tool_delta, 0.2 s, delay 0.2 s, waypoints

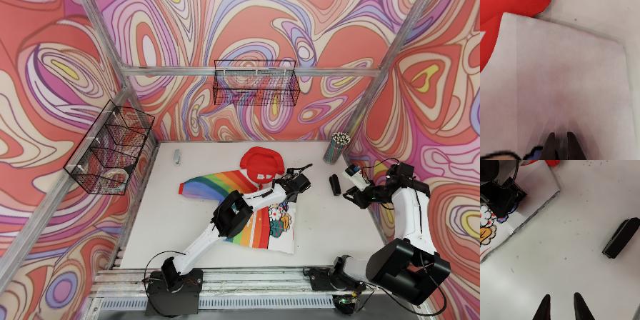R 423 680 391, -34 82 46, 82 2 57, 19. L 220 855 502, 12 83 54, 97 1 -24, 9. Camera 878, 0 77 64, 100 0 0

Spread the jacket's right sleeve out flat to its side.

R500501500500500500501 L502502499500500500497
